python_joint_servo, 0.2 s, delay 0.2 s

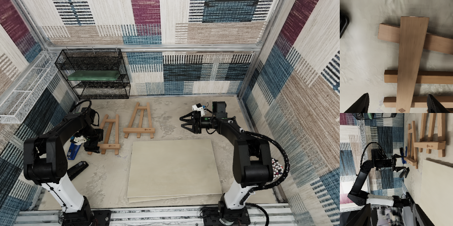R joints 2 98 63 -12 -74 45, 374 -135 203, 17 97 -19, -5 -18 -98, 55. L joints 3 104 75 -59 3 -87, 335 313 64, 2 -5 -100, 100 0 2, 70. Camera -114 -63 879, 63 -1 -78, -2 -100 -1
right.servo_j([0.032, 1.705, 1.105, -0.210, -1.292, 0.783])
right.gripper.move(0.055)
left.servo_j([0.054, 1.815, 1.311, -1.032, 0.053, -1.513])
left.gripper.move(0.070)

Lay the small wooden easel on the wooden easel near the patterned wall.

left.servo_j([0.057, 1.798, 1.313, -1.004, 0.081, -1.482])
